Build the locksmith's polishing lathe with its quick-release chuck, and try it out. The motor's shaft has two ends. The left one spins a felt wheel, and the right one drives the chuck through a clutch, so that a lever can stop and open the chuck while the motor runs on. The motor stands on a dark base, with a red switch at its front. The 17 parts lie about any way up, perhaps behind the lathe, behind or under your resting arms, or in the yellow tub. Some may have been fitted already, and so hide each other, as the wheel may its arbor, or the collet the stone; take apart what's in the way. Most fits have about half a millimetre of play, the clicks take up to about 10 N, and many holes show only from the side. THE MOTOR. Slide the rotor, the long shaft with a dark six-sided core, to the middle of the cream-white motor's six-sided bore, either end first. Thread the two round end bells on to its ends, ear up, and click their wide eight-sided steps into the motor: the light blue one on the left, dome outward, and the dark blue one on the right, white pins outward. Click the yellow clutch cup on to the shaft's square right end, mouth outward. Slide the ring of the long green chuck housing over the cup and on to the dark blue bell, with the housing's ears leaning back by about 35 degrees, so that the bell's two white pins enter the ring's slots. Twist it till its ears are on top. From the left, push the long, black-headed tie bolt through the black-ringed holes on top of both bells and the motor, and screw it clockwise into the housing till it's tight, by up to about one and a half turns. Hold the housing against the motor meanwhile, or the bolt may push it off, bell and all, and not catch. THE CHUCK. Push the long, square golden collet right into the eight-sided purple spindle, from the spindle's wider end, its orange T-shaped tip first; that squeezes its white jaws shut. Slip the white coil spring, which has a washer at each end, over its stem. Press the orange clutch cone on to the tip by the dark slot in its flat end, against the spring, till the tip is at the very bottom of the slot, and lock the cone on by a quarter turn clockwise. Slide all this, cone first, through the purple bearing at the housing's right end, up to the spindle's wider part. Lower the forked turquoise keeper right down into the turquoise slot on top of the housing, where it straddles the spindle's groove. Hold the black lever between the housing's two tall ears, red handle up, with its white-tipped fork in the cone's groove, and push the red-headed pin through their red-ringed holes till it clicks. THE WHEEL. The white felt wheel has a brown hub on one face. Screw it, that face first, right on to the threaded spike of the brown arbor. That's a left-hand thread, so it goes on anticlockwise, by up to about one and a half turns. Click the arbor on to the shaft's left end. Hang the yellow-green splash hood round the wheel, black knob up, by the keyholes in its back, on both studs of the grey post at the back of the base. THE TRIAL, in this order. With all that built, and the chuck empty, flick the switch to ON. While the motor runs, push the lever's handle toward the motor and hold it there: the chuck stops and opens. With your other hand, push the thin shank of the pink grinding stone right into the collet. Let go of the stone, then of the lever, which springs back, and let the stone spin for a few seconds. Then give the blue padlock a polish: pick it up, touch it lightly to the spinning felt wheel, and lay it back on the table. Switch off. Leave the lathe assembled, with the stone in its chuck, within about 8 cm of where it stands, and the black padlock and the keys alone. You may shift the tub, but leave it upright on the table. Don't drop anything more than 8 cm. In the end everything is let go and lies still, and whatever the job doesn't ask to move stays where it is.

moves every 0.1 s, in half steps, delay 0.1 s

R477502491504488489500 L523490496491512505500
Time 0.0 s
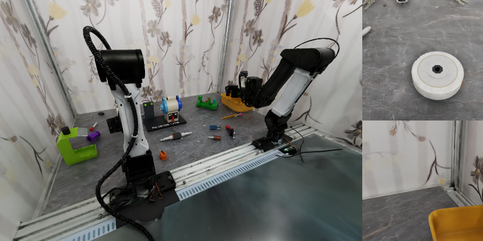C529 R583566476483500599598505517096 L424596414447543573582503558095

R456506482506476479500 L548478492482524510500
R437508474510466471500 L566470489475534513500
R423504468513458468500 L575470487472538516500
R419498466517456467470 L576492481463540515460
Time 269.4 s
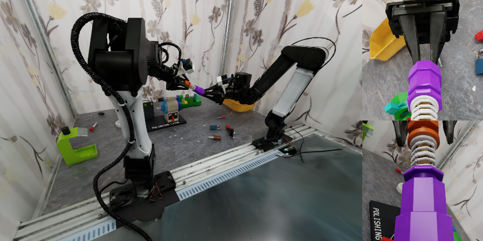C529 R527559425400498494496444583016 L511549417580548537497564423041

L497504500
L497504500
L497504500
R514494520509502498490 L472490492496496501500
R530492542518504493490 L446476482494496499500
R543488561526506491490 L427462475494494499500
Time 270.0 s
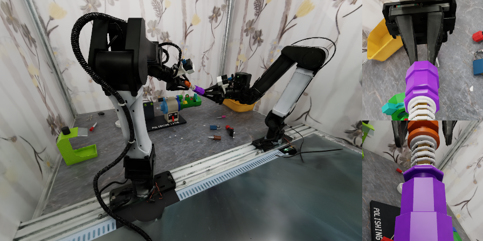C529 R528558428400499494496442581016 L508548417579549538498563422041

R533492543522504492490 L447466474
R533506540522500489490 L485492492485498497500
R540520542523500486490 L513510513476494496500
R545520551524502485490 L519516529475490498500
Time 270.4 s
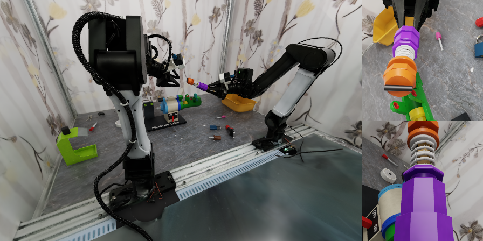C529 R533556436400502498498433574016 L501545417577550540501561421041

R546524555527502485490 L516528544469482500500
R545530554528500484490 L514532554466476503500
R544534549526498484490 L512528555469474503500
R546540552526500484490 L513530557469472503492
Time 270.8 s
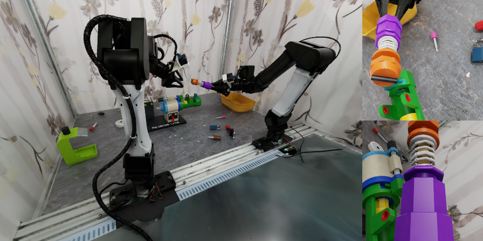C529 R541557449400508505497421561016 L505550425575556536506547412041

R547544550526498484490 L510532559469470503492
R547544547523498486490 L512528561471472503495
R547548547523498486490 L510530562471472503500
R547550547524498485490 L512530561470472504500
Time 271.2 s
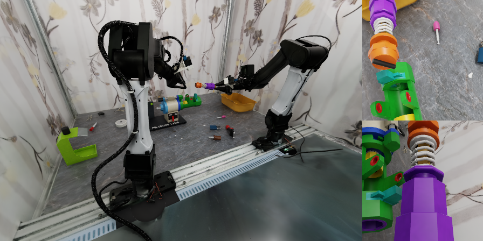C529 R549562459402514511493413549016 L508555433570563535515534407034

R544548544523496486490 L511530556470472504500
R545554541522496489490 L512532555468472506500
R541556534521496491490 L510534549468472506500
R537554526516496492490 L509530545470474504500
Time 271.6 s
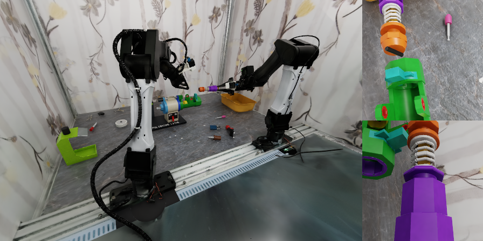C529 R556569470403520517487408536016 L512560443565568533524522406034

R528542515512494495490 L503526531474478503500
R515522503507492499490 L502522527477480504500
R507514489501492502490 L501520523480482504500
R503508482495492504490 L502518522483484504500
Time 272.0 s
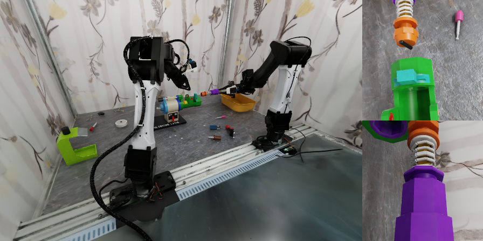C529 R559573474404522519484406529016 L513563448562572531531514406034

R503506482493492504490 L503520516483486504500
R502506480491492505490 L500518513484488503500
R503506482491492505490 L500516513487490503500
R501504486491494505490 L499514511487490503500
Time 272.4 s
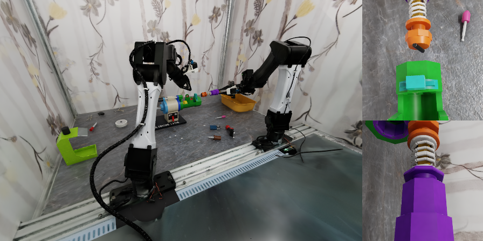C529 R559573473404522518484405528016 L514565452560574529536508407034

R501506489493496504490 L500514513487490503500
R499504493 L501512510488490505500
R499504496 L498512504491492505500
R500504497 L496510498493494504500
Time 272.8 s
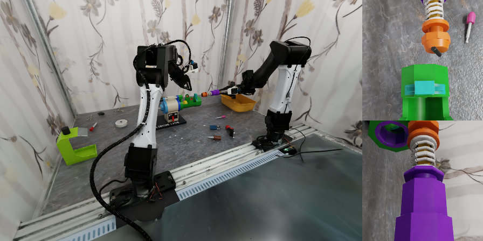C529 R559573472403520515485406530016 L515566454559576528539504408034

R502504499 L495508497495496504500
R502504499 L494506499
R502504499 L496506501
R500504500 L496504501
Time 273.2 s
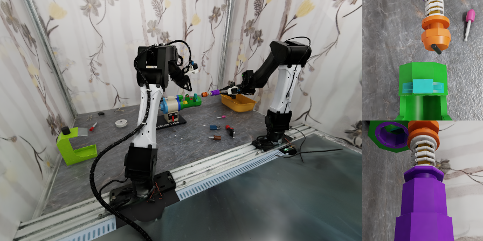C529 R559573472403520515485406530016 L515566454558576527539503408034

R500504497
hold
hold
hold
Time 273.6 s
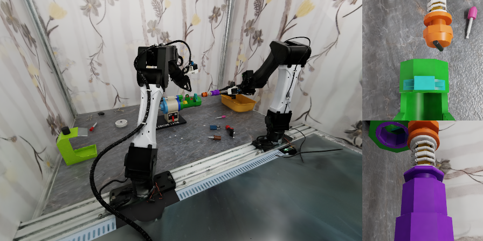C529 R559574472403520515485406530016 L514567454557577527540503408034

hold
hold
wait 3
R497510505493500495490 L520514509
R494520508486500493490 L537524516500500497500
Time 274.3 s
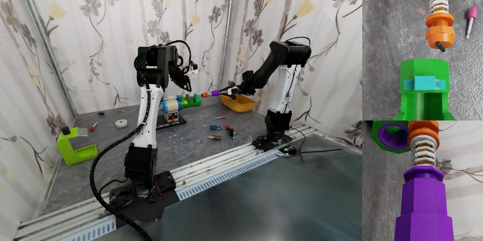C529 R559574471403521515485406532016 L515567454557577527540503409034

R493528511484500490490 L546530521
R496526517487502490490 L543528524503500497500
R496518514492502491490 L524512522506500498500
R493518514489500491490 L514504523509498498500
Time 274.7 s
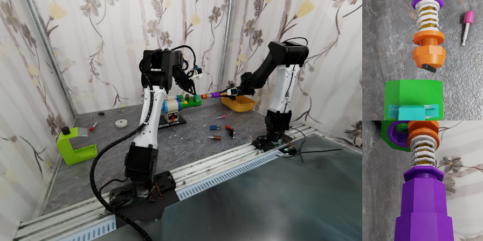C529 R559578472404525513483410541016 L522574455558578524539500408034

R490520516488500489490 L511500522509498498500
R488522517488500489490 L511504519509498498500
R487524513488500489490 L510510518506498498500
R489522509488500489490 L512512514
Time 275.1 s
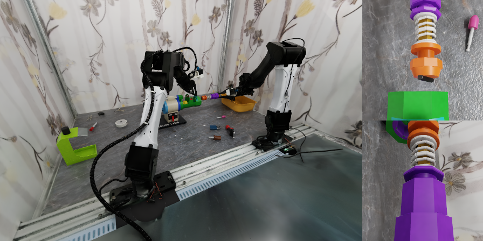C529 R559581474405528512480414547016 L523573457558577527539502408034

R491518511491500489490 L510518512
R491516511492498491490 L512524511
R489514509495498491490 L509526511
R491510508496498493490 L506520508
